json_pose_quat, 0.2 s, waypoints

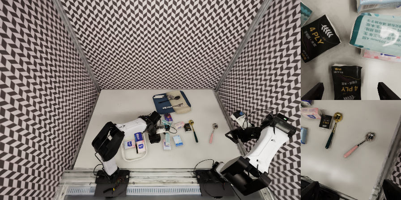R 183 -395 233, 44 20 -88, 38 -92 -2, 89. L 241 29 43, 2 -36 -93, -99 -15 3, 75. Camera -113 69 885, 63 0 -77, 0 -100 -1
{"right": {"position": [0.183, -0.395, 0.233], "rotation": [0.058, -0.950, -0.186, -0.242], "gripper": 0.089}, "left": {"position": [0.241, 0.029, 0.043], "rotation": [0.130, 0.747, -0.640, 0.127], "gripper": 0.075}}

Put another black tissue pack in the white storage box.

{"right": {"rotation": [0.058, -0.950, -0.187, -0.243]}, "left": {"position": [0.247, 0.025, 0.026], "rotation": [0.131, 0.741, -0.642, 0.144], "gripper": 0.074}}
